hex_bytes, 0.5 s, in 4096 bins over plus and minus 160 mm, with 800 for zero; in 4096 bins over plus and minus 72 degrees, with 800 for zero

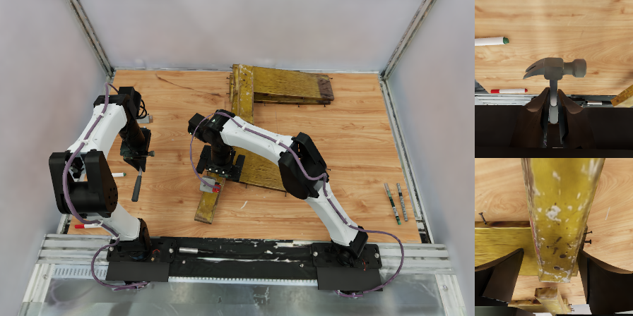R -52 883 453, -6 99 -13, -97 -3 24, 82. L -305 822 423, 0 100 -2, 100 0 -2, 10. Camera 934, -1 88 48, 100 1 0

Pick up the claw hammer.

84D7DB60B7D67FE7F3000800800800800800800FFF
